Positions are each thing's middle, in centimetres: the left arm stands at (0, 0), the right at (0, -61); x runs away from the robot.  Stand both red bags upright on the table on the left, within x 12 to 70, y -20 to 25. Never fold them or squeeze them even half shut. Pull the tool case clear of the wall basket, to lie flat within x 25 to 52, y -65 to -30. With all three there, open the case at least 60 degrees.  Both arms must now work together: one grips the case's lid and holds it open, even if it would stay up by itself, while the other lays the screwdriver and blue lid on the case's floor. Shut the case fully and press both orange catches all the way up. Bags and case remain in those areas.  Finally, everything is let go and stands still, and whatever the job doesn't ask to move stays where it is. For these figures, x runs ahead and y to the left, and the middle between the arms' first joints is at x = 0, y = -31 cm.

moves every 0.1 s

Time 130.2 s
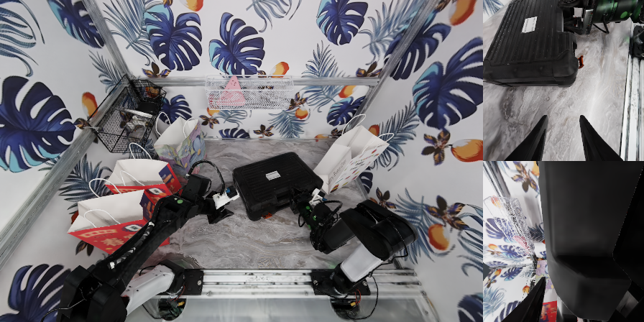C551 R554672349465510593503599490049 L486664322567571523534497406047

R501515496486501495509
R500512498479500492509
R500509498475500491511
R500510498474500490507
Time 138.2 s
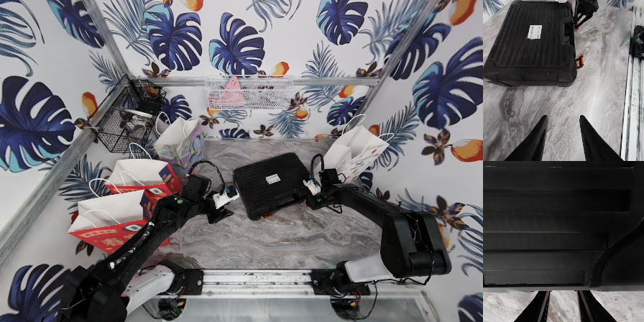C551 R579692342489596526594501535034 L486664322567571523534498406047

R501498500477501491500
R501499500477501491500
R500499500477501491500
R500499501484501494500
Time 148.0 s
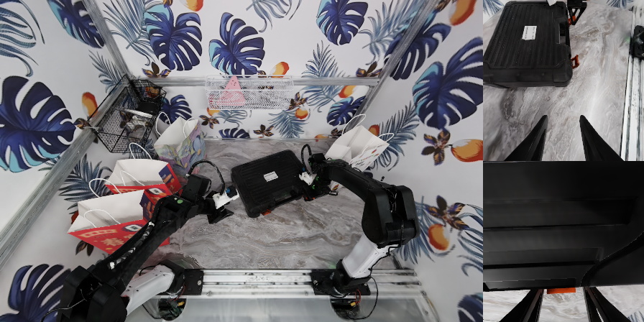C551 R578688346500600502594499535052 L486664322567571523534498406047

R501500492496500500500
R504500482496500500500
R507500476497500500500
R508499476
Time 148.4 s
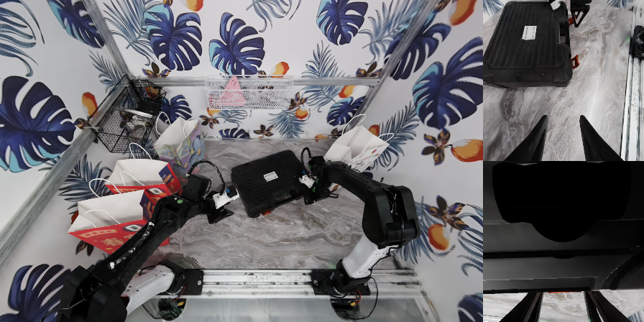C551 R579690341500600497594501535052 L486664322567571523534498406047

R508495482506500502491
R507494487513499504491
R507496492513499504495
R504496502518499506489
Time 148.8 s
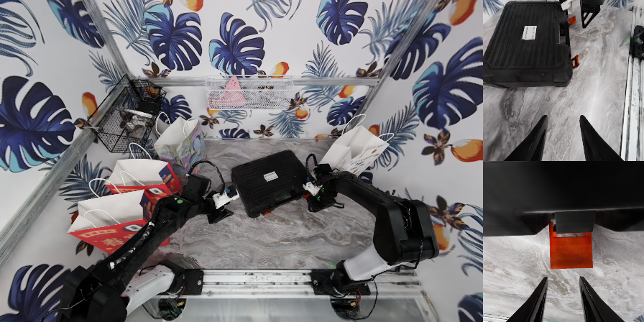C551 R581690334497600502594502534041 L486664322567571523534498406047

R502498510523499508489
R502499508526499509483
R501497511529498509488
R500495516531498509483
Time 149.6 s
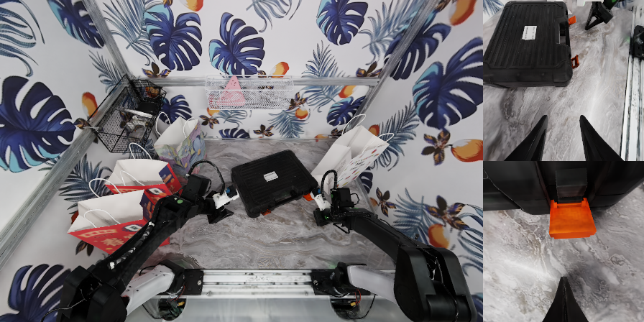C551 R582696329482590541594504533000 L486664322567571523534498406047

R499486521519497504500
R499484521515497502500
R501486516511498501500
R501489512509498500500
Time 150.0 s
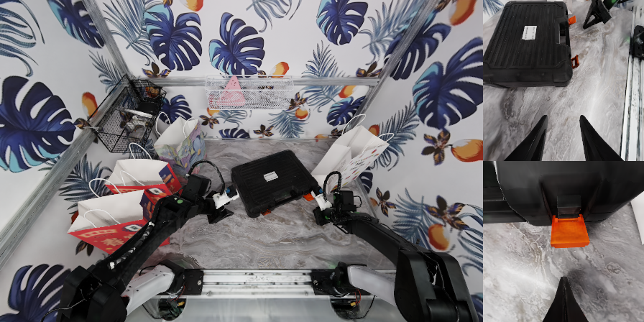C551 R581694332479585548594504535000 L486664322567571523534498406047

R502491509507499499500
R501492507506499499500
R501496504504500499500
R501499502
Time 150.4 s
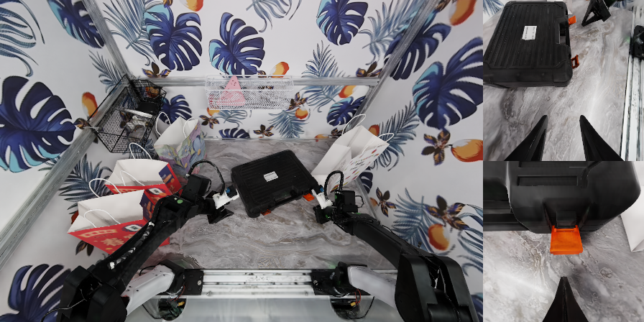C551 R581692334479582553593501536000 L486664322567571523534498406047

hold
hold
hold
hold
R499501506497500499500
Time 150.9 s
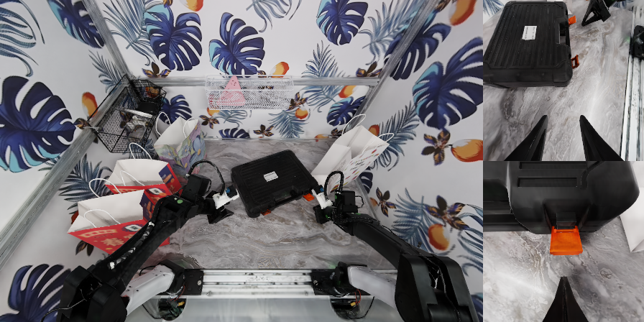C551 R581692334479582554593501536000 L486664322567571523534498406047

R497502513495500498500
R495501520493500498500
R494499523493501497500
R495496519488501495500
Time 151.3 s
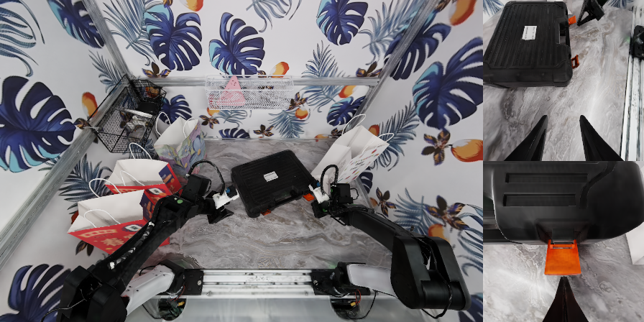C551 R580692339479584550593501537000 L486664322567571523534498406047

R496496514483502493500
R497495509478502491500
R497494506476502491500
R496490509479502491500
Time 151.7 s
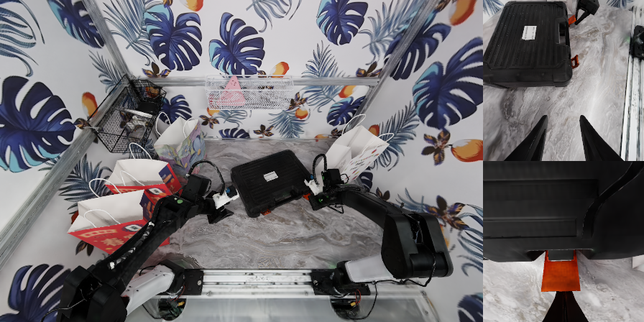C551 R580691343487595527593502536000 L486664322567571523534498406047

R495489511481501492500
R495491511482501492500
R497494506480502491500
R498496502486502493500
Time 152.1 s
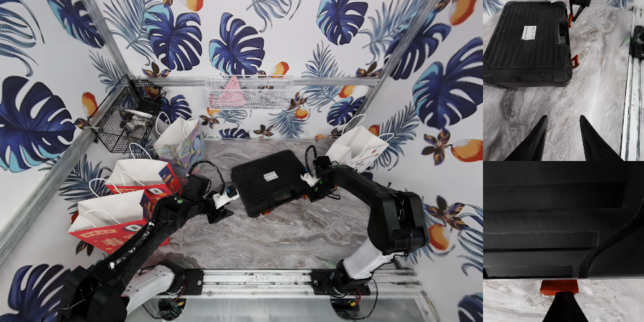C551 R579689346495600507593502536000 L486664322567571523534498406047

R497497503493501496500
R497498505
R497498505
R499490497507501501500
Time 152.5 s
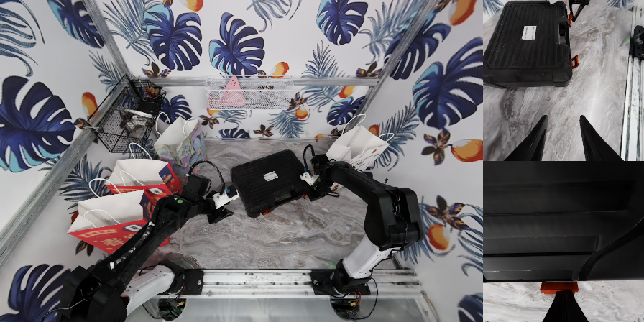C551 R579688346496600505593502536000 L486664322567571523534498406047

R502481488514501504500
R491480477518501506500
R479480473519500507500
R473489478516500507500
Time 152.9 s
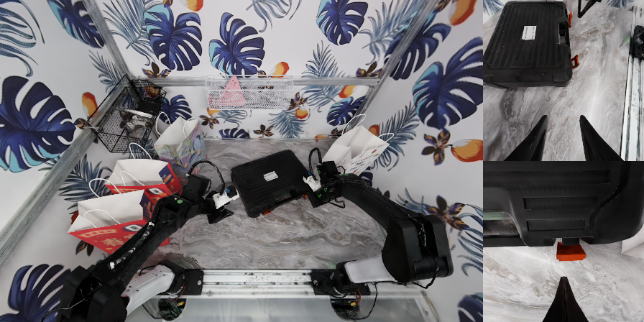C551 R576683338492597522593499536000 L486664322567571523534498406047

R466498480512500507500
R464502480511502506500
R462502480512503506500
R475500487509504505500
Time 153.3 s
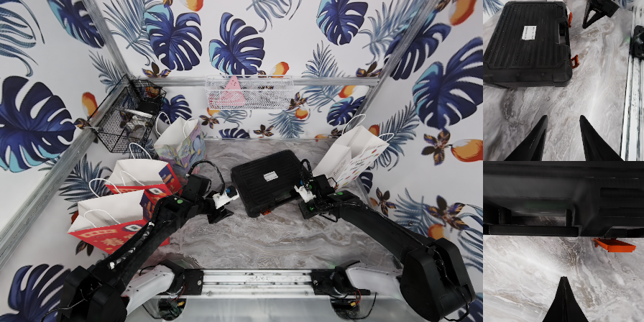C551 R563683330485594532591501541000 L486664322567571523534498406047

R478499491509506504500
R474501492509507503500
R469504487509505503500
R467505488509505503500
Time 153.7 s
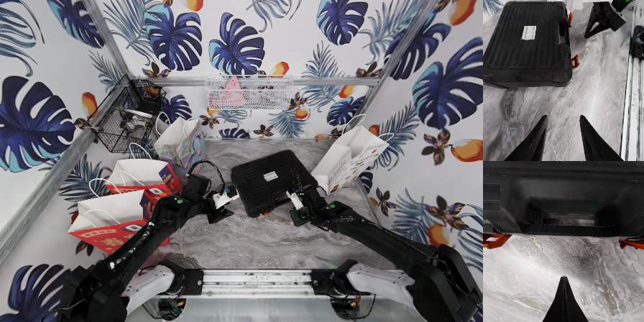C551 R553685325481590538591502541000 L486664322567571523534498406047

R468504492510507503500
R473503495509507503500
R473505497508508503500
R476508499507508502500
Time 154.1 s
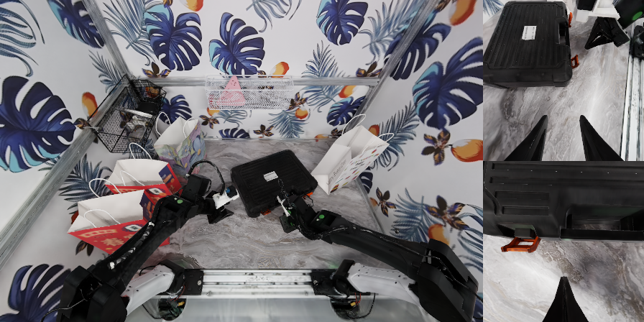C551 R541685321478587545591502541000 L486664322567571523534498406047

R476510498506507501500
R486507501505507500500
R490504503505507500500
R491503503505506500500
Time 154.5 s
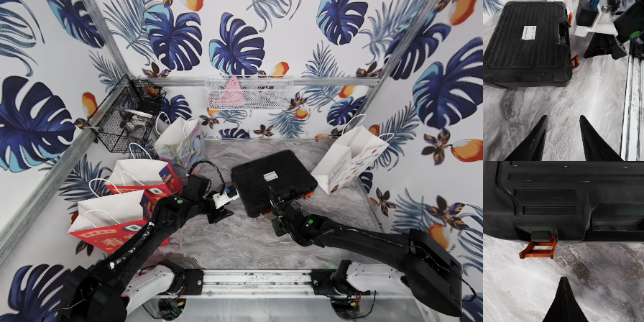C551 R535688320478585547592502539000 L486664322567571523534498406047

R488502502505504500500
R489501502504504500500
R491499503504504501500
R491498504504504501500
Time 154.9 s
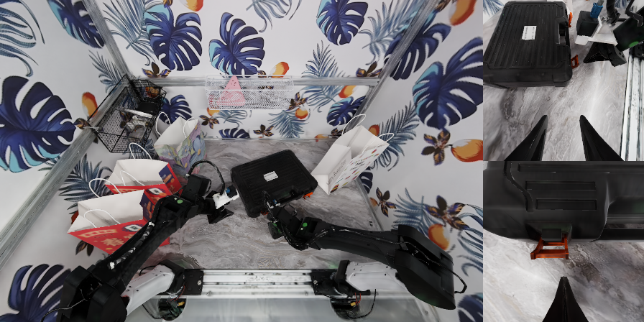C551 R532690318478585549592502538000 L486664322567571523534498406047

R490497505505504501500
R490498505505503500500
R491497505504503500500
R494496505504503500500
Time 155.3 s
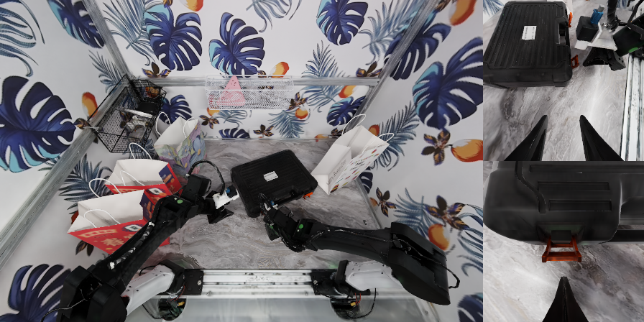C551 R529691318478584550592502538000 L486664322567571523534498406047

R497495505504503500500
R499496505503503500500
R500497505503503500500
R500497505503502500500
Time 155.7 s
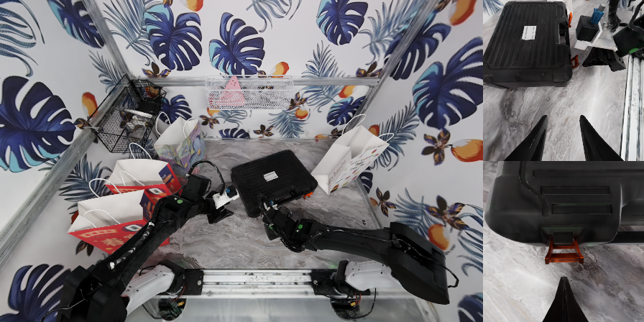C551 R528690318478583551593502538000 L486664322567571523534498406047

R500497505503502500500
R500498504
R500498502
hold
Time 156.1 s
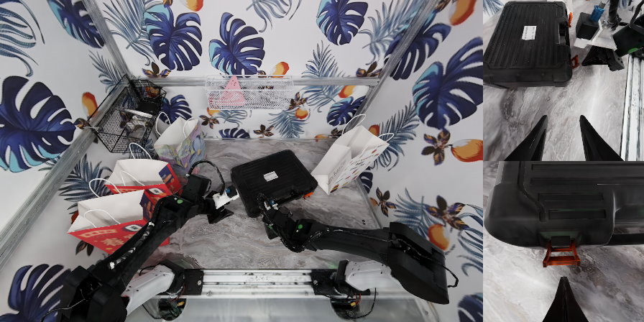C551 R528690319479582553593501536000 L486664322567571523534498406047

hold
hold
hold
hold
R497501504493500497500
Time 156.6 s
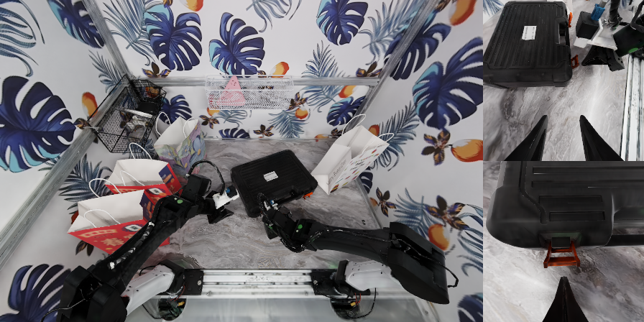C551 R528689320479582553593501536000 L486664322567571523534498406047

R494501509486500494500
R494501510479500492500
R501504506475499490500
R503502503474498490500
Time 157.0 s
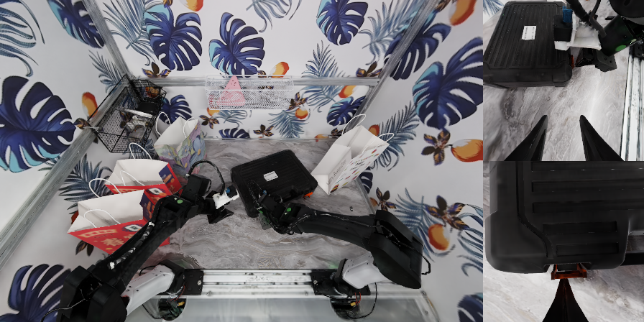C551 R524688325485591539594501534000 L486664322567571523534498406047

R503501501474497490500
R504501499474497491500
R502500503477498492500
R500499508479499494500
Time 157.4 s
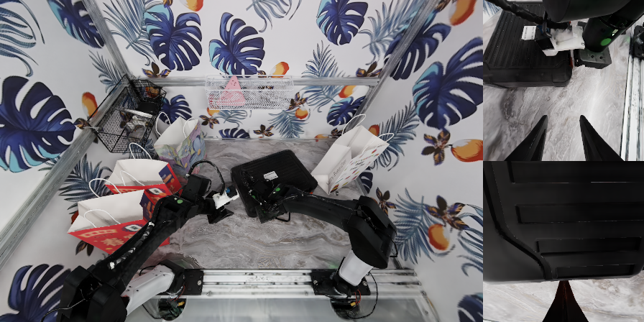C551 R524688325496599513594499535000 L486664322567571523534498406047

R499498512481499494500
R499499512488500498500
R499501512495500500500
R500502510
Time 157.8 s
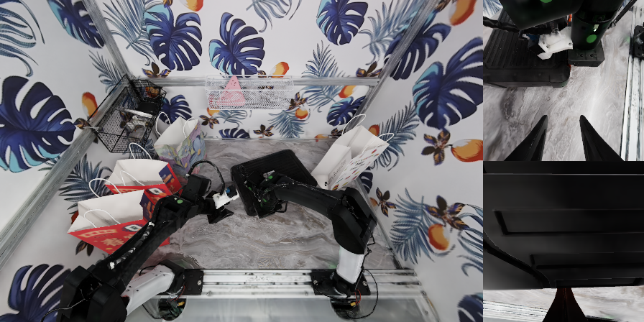C551 R524687325501600498594500535000 L486664322567571523534498406047

R500502511
R504496501508500504500
R508489491515500507500
R515480486521500510514
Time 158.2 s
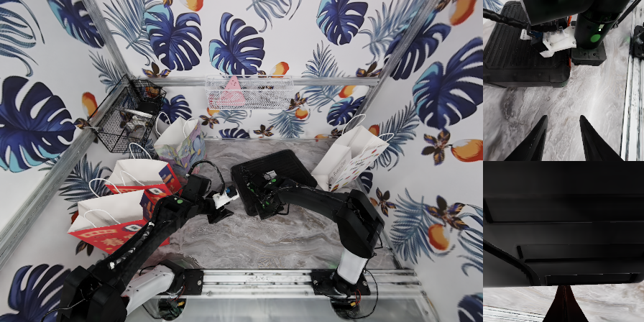C551 R526687324498600506594500535001 L486664322567571523534498406047

R519469483524500511508
R525461491524500511520
R535462498524501510513
R543463503523501508526
